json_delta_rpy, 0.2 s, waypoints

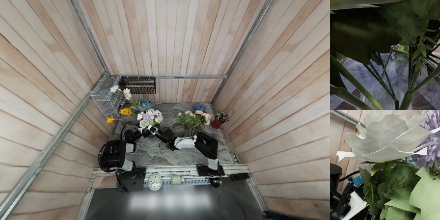R 271 186 271, 55 81 22, 73 -59 34, 3. L 318 182 168, 65 -76 -1, -76 -65 1, 70. Camera -110 63 897, 64 -2 -77, -3 -100 1

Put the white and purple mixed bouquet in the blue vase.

{"right": {"position": {"x": 1.5, "y": 1.0, "z": -21.1}, "rotation": {"roll": -2.5, "pitch": 1.2, "yaw": -0.1}, "grip": 0.00}, "left": {"position": {"x": -0.3, "y": -0.3, "z": 0.0}, "rotation": {"roll": 0.0, "pitch": 0.0, "yaw": -0.1}, "grip": 0.31}}
